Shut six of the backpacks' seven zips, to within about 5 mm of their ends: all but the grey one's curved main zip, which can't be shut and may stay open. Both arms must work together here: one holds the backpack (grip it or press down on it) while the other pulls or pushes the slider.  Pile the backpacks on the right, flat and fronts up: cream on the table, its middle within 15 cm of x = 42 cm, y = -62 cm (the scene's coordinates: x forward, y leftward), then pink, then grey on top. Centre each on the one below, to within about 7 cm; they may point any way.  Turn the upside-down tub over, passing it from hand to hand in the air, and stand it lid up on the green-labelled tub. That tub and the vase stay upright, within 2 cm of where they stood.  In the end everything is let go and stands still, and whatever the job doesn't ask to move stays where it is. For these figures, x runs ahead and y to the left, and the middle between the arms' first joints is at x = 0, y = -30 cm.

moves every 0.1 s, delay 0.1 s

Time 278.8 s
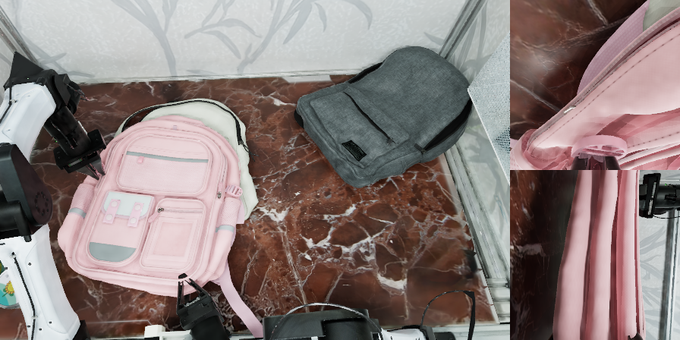C561 R464682285453510588498401510040 L404682347518596478585496553010

R503501503 L507497490495500496500
R503501503 L507497491496501497500
R503501503 L508497491496501497500
R502501503 L507497491496501497500
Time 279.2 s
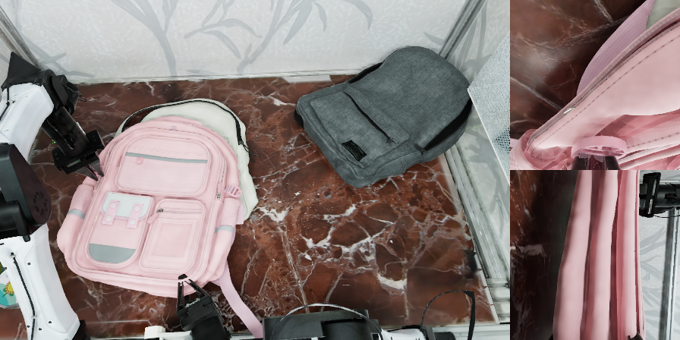C561 R464682285453510588498401510040 L404682347519595477584496554010

R502501502 L507497492496501497500
L507497492496501497500
L507497493497501498500
L506498493497501498500
L505498493497501498500
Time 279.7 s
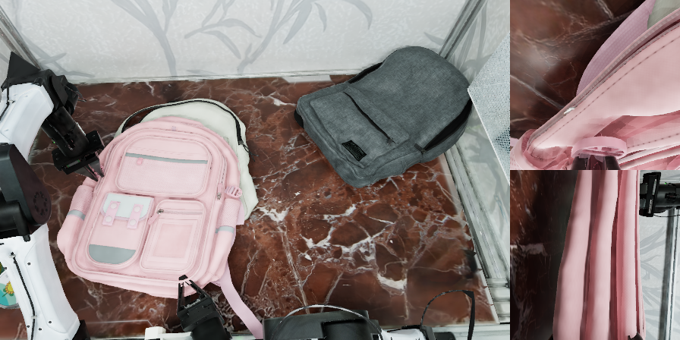C561 R465682285454510588498401510040 L404682346519595476585496553010

L505498493497501499500
L505498493497501499500
L505498493497500499500
L503498493497500499500
L503498493497500499500
L503498493497500499500
L503498493497500499500
L503498493497500499500
L503498493497500499500
L503498493497500499500
L503498493497500499500
L503498493497500499500
L503498494497500499500
L502499495497500499515
L501500497497500499515
L499498501500494500513
L495498508506488503500
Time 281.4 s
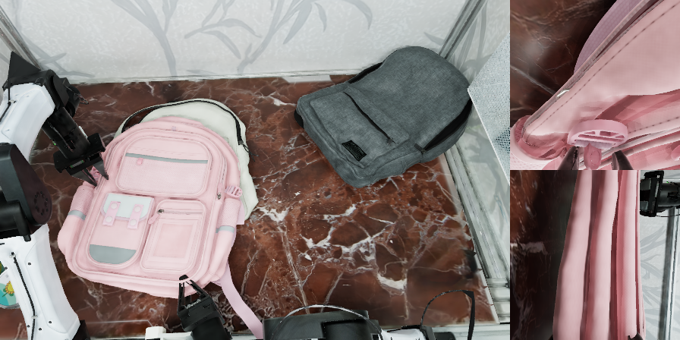C561 R465682285454510588498401510040 L407681343523593471585495553025

L492496512510481505506
L490492518515475507505
L488490529521472509507
L485493539525470510500
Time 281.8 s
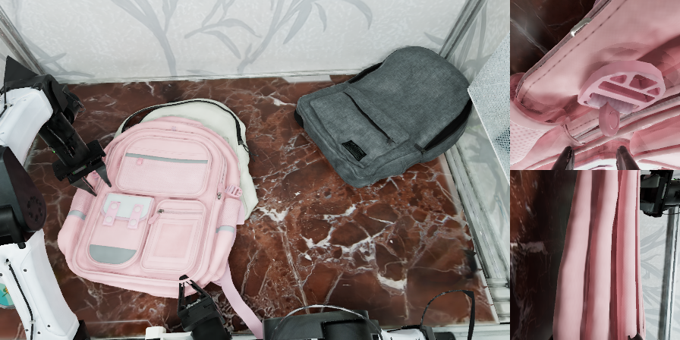C561 R465682285454510588498401510040 L409677336527591470576498565032

L483499543526468511505
L482504546527468511500
L482507547527467511500
L482506549528467511500
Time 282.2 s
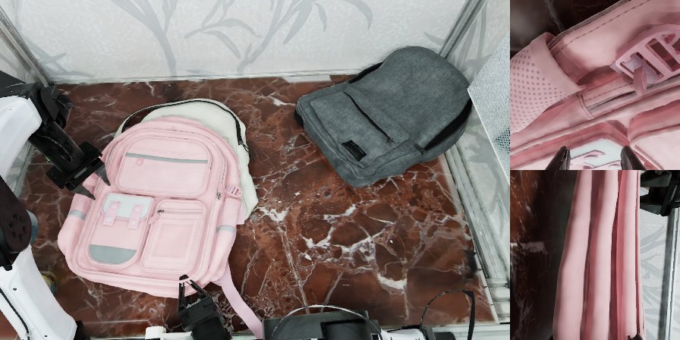C561 R465683285454510588498401510040 L410676333527595483558498582037

L481504551529467511500
L481502551530467511500
L481500552530467511505
L481498553530467511505
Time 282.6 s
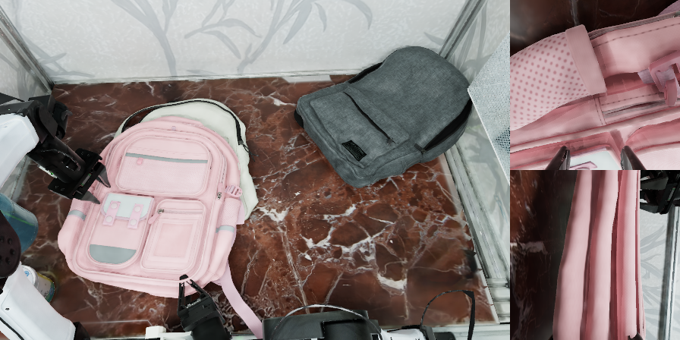C561 R465683285454510588498401510040 L410678332524597498534494594038

L480496554530466512505
L480495553530466513500
L480493552530466513500
L479491553530466512500
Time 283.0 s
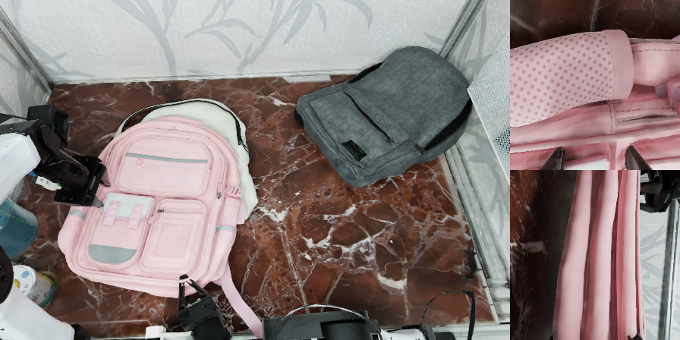C561 R465683285454510588498401510040 L410679331516598511510487599043

L478489553530466512500
L479488553531466512500
L479486551531465512506
L480484550531465511506
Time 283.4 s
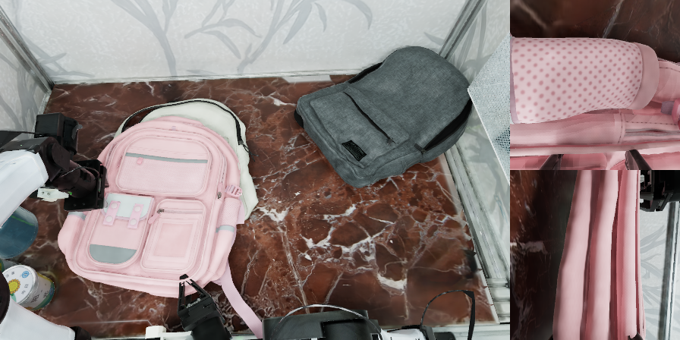C561 R465683285454510588497401510040 L410681331504598521487479597045

L478486552531467511505
L478488553530469510500
L478491554527476508500
L479491554525483507500
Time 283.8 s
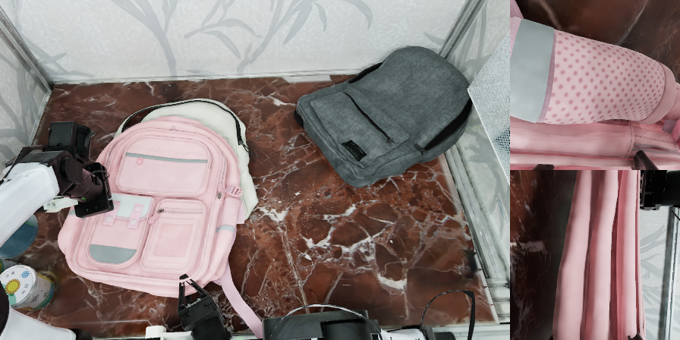C561 R465683285454510588497401510040 L409683332492596528468471590050

L481491552523488506500
L483492547521490506500
L484491543519492506500
L484489542517492505495
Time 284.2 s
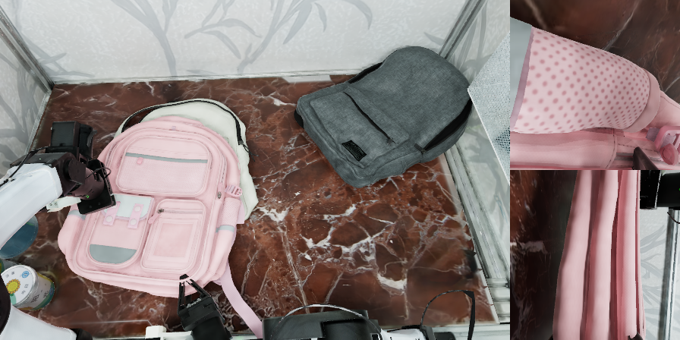C561 R465683285454510588497401510040 L408684334490594531465467588050

L484488541515493504495
L484487542510493501492
L487483542505495499492
L487481540499496496492
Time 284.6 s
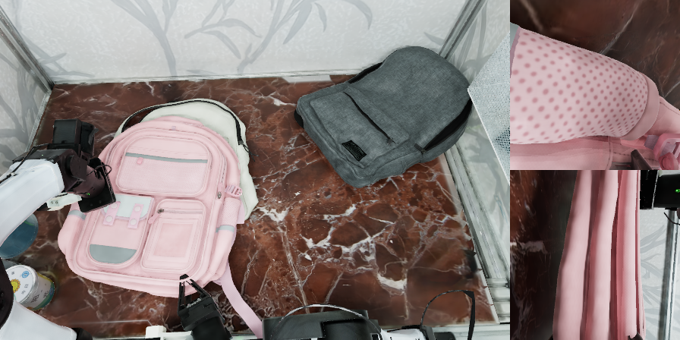C561 R465683285454510588497401510040 L407683337490596528463471588040

L489485535494497493492
L491491528490498491492
L492495523487499490492
L493497520486500490492
